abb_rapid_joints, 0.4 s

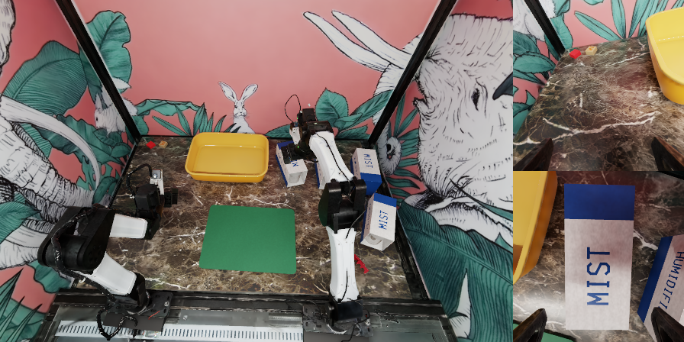R joints 12 135 132 -66 -3 -6, 529 -182 141, 34 12 -93, 31 -95 -1, 95. L joints -1 91 23 45 -17 8, 385 342 88, 88 27 -40, 19 -96 -23, 95. Camera -106 -73 878, 60 5 -80, 8 -100 0
T_ROB_R: MoveAbsJ [12.0,134.6,132.4,-66.3,-3.3,-6.0], vmax, fine, tool0;
T_ROB_R: g_MoveTo 94.8;
T_ROB_L: MoveAbsJ [-0.7,91.5,22.5,45.2,-17.0,7.8], vmax, fine, tool0;
T_ROB_L: g_MoveTo 94.8;

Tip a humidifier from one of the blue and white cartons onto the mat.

T_ROB_R: MoveAbsJ [12.4,140.1,132.2,-60.3,-3.0,-5.1], vmax, fine, tool0;
